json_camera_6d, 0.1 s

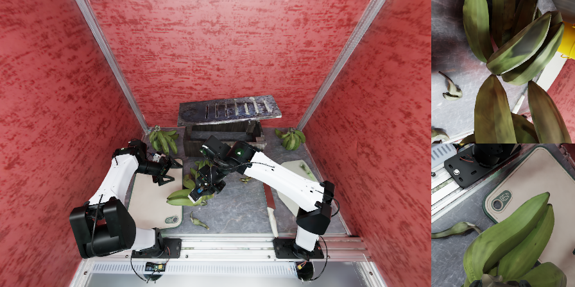R -61 178 550, -59 68 43, -70 -70 14, 22. L -182 135 678, 72 29 63, 56 -79 -26, 73. Camera 797, 1 -63 -77
{"right": {"position": [-0.061, 0.178, 0.550], "rotation": [-0.397, 0.219, -0.891, -0.705, -0.695, 0.142], "gripper": 0.022}, "left": {"position": [-0.182, 0.135, 0.678], "rotation": [-0.422, -0.542, 0.727, 0.556, -0.788, -0.265], "gripper": 0.073}}

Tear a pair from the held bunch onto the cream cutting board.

{"right": {"position": [-0.061, 0.178, 0.550], "rotation": [-0.397, 0.219, -0.891, -0.705, -0.695, 0.142], "gripper": 0.012}, "left": {"position": [-0.155, 0.152, 0.705], "rotation": [-0.440, -0.503, 0.744, 0.532, -0.813, -0.236], "gripper": 0.072}}
